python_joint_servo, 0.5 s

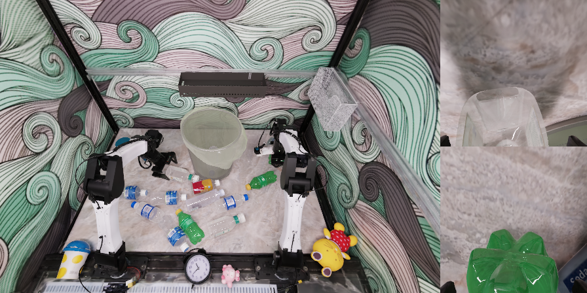R joints -5 137 118 -63 6 -90, 497 -361 47, 15 -11 -98, 98 -8 16, 91. L joints -7 124 94 -54 23 -81, 418 175 44, 4 -40 -91, 94 -29 17, 94. Camera -127 -71 879, 64 0 -76, 1 -100 0
right.servo_j([-0.080, 2.389, 2.057, -1.094, 0.099, -1.567])
right.gripper.move(0.091)
left.servo_j([-0.131, 2.160, 1.633, -0.941, 0.406, -1.411])
left.gripper.move(0.094)

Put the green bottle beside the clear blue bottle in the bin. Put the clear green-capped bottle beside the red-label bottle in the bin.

right.servo_j([-0.087, 2.406, 2.043, -1.070, 0.096, -1.565])
right.gripper.move(0.068)
left.servo_j([-0.149, 2.176, 1.606, -0.900, 0.403, -1.425])
left.gripper.move(0.072)
